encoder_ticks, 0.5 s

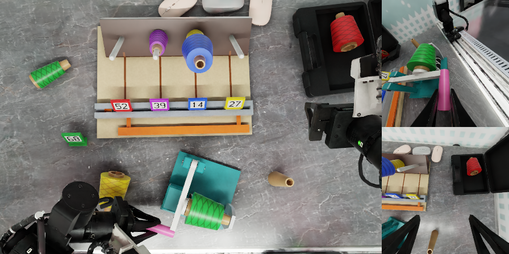R joints 2 82 77 -51 0 -1, 366 -286 219, 56 3 -83, 7 -100 1, 88. L joints -36 65 24 -10 52 65, 127 55 103, -12 -87 -48, -90 30 -32, 19. Camera 278 -4 719, 10 -3 -99, 0 -100 3
2071,2980,2925,1468,2044,2034,88,1643,2790,2321,1936,2640,2790,19

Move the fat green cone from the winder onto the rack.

2282,2647,2713,1404,2019,1887,88,1664,2849,2491,1647,2695,2789,13
